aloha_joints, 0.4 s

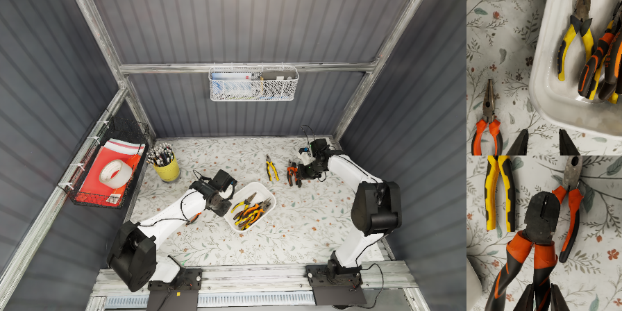R joints 2 105 79 -47 -13 -2, 400 -248 96, 26 24 -94, 13 -97 -21, 14. L joints -36 83 60 -51 -2 3, 248 128 114, 24 -14 -96, -63 -78 -4, 26. Camera -89 76 884, 62 -1 -78, -2 -100 -1
[-0.631, 1.451, 1.055, -0.895, -0.040, 0.058, 0.30, 0.029, 1.834, 1.373, -0.817, -0.224, -0.031, 0.16]

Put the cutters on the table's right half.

[-0.748, 1.623, 1.228, -0.921, -0.045, -0.007, 0.31, -0.117, 1.988, 1.531, -0.936, -0.299, -0.332, 0.00]
